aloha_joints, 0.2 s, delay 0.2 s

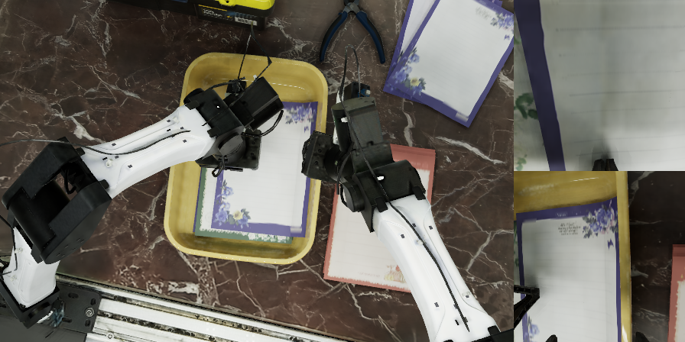R joints 28 90 64 -36 -9 29, 324 -100 123, 33 36 -87, 9 -93 -35, 46. L joints -40 119 85 -50 4 -46, 305 36 23, 1 -11 -99, 10 -99 11, 0. Camera 74 -53 1078, 20 4 -98, 21 -98 0
[-0.690, 2.078, 1.479, -0.872, 0.065, -0.807, 0.00, 0.491, 1.566, 1.123, -0.630, -0.150, 0.504, 0.53]

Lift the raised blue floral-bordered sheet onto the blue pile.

[-0.713, 2.082, 1.368, -0.653, 0.172, -0.844, 0.00, 0.540, 1.534, 0.972, -0.506, -0.127, 0.553, 0.53]
